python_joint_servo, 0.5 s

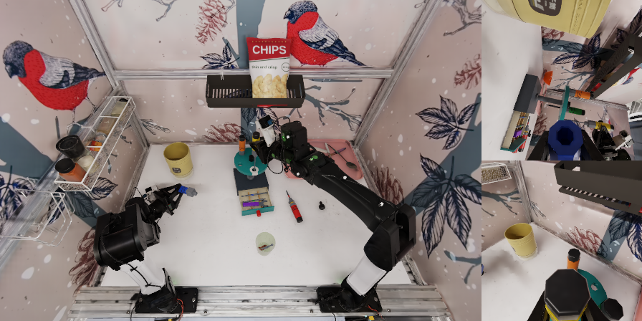R joints 34 97 91 -14 -9 -3, 432 3 323, 69 62 -36, 67 -75 -1, 26. L joints 23 97 20 72 60 -97, 359 299 139, 80 -59 -6, 17 12 98, 26. Camera -131 57 885, 65 0 -76, 0 -100 0
right.servo_j([0.592, 1.692, 1.581, -0.252, -0.151, -0.049])
right.gripper.move(0.026)
left.servo_j([0.403, 1.693, 0.357, 1.249, 1.045, -1.688])
left.gripper.move(0.026)

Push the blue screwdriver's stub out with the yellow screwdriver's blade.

right.servo_j([0.584, 1.691, 1.360, -0.009, -0.143, -0.053])
right.gripper.move(0.000)
left.gripper.move(0.000)
